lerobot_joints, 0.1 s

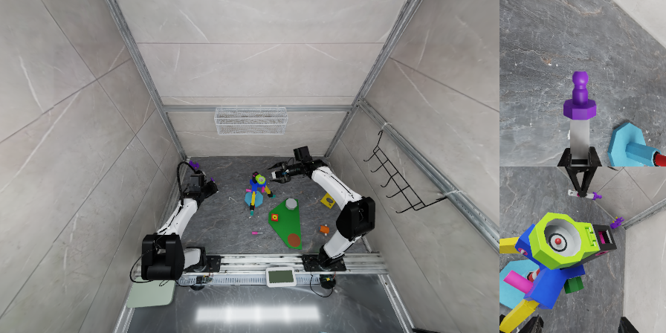R joints 17 98 87 -41 -51 -89, 365 -56 267, 14 86 -49, 76 23 61, 60. L joints 0 73 46 -19 13 -31, 358 264 160, 68 -23 -69, 24 -83 51, 12. Camera -122 65 910, 65 -1 -76, -1 -100 0
{"right_j1.pos": 17.3, "right_j2.pos": 98.4, "right_j3.pos": 87.1, "right_j4.pos": -40.7, "right_j5.pos": -51.3, "right_j6.pos": -89.3, "right_grip.pos": 63, "left_j1.pos": -0.5, "left_j2.pos": 72.7, "left_j3.pos": 46.1, "left_j4.pos": -18.7, "left_j5.pos": 12.7, "left_j6.pos": -31.2, "left_grip.pos": 12}

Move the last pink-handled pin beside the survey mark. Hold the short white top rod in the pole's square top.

{"right_j1.pos": 17.5, "right_j2.pos": 101.9, "right_j3.pos": 92.3, "right_j4.pos": -43.6, "right_j5.pos": -54.1, "right_j6.pos": -91.1, "right_grip.pos": 64, "left_j1.pos": -1.1, "left_j2.pos": 70.9, "left_j3.pos": 45.7, "left_j4.pos": -13.5, "left_j5.pos": 14.9, "left_j6.pos": -28.4, "left_grip.pos": 0}
